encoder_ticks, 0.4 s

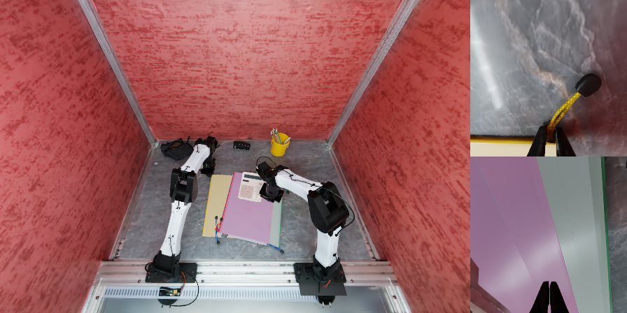R joints 30 113 80 -57 3 58, 314 -131 35, 2 -5 -100, -47 -88 4, 0. L joints -13 150 138 -80 0 -100, 478 188 14, -3 1 -100, 100 -6 -3, 8. Camera -110 50 921, 62 -1 -78, 0 -100 1
2394,3331,2954,1403,2077,2707,0,1896,3755,3618,1143,2046,907,8

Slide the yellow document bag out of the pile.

2391,3343,2942,1387,2081,2703,0,1932,3722,3564,1173,2051,965,0
